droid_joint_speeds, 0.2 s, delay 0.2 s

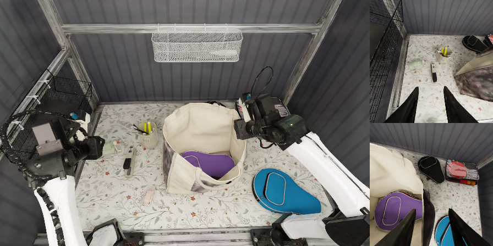R joints 30 76 87 -59 18 10, 323 -179 298, 69 5 -72, 18 -98 11, 62. L joints 23 56 77 -66 21 14, 249 346 313, 75 -7 -66, -4 -100 7, 45. Camera -137 53 865, 64 -2 -77, -2 -100 0

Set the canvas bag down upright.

[0.00, 0.00, 0.00, 0.00, 0.00, 0.00, 0.34, 0.00, -0.02, 0.06, 0.11, -0.02, -0.03, 0.52]
